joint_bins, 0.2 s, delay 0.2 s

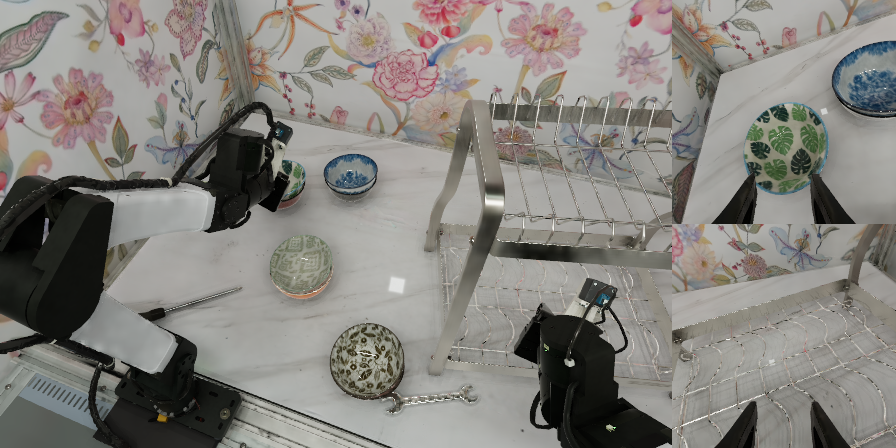R joints 38 52 13 11 36 26, 276 -219 123, 92 -3 -40, -9 -99 -12, 38. L joints -3 79 38 8 -11 16, 400 312 145, 83 13 -53, -6 -94 -33, 40. Camera -130 -29 717, 60 24 -76, 34 -94 -2

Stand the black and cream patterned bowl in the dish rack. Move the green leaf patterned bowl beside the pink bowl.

157 127 139 92 141 159 103 128 146 162 90 134 135 105
